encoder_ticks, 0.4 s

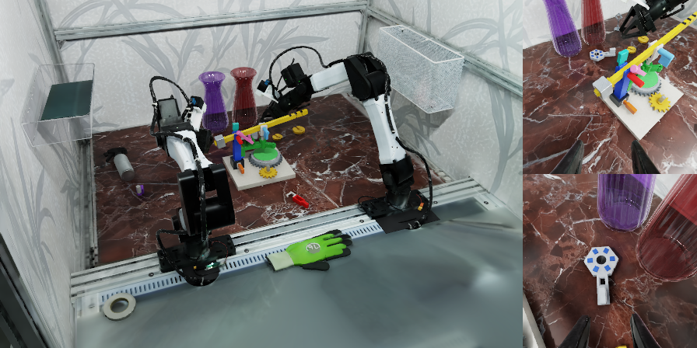R joints 19 122 88 -12 -27 -27, 499 -59 91, 43 63 -65, 83 -56 1, 35. L joints 3 41 37 -33 36 22, 242 217 205, 67 -56 -50, -63 -78 3, 41. Camera -805 397 861, 76 -26 -60, -32 -95 0
2259,3440,3052,1908,1739,1745,35,2087,2514,2466,1669,2461,2302,41

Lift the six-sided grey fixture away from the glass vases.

2208,3491,3015,2000,1568,1636,36,2084,2513,2480,1689,2445,2293,42
